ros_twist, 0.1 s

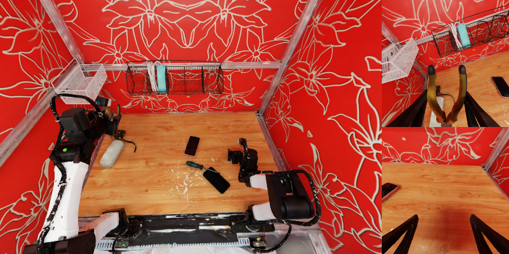R 361 -295 81, 91 3 -41, 5 -100 3, 93. L 348 310 392, 95 -10 -31, -19 -94 -27, 62. Camera -131 -14 866, 65 -1 -76, -2 -100 0

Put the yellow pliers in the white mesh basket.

right_twist: {linear: {x: 0.000, y: 0.000, z: 0.000}, angular: {x: 0.00, y: 0.00, z: 0.00}}
right_gripper: {position: 0.093}
left_twist: {linear: {x: 0.009, y: 0.034, z: 0.039}, angular: {x: -0.18, y: -0.08, z: 0.27}}
left_gripper: {position: 0.021}
